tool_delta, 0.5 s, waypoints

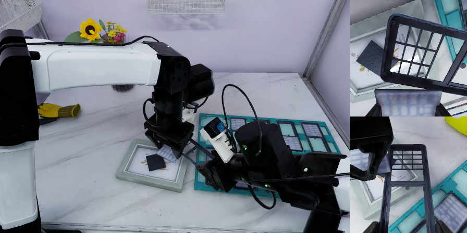R 72 458 328, -56 57 60, 73 0 69, 53. L -25 447 357, -3 100 -1, 84 2 -55, 51. Camera 558, -2 68 73, 100 2 0

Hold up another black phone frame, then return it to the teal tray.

R480474500520493485487 L500500500500500500496
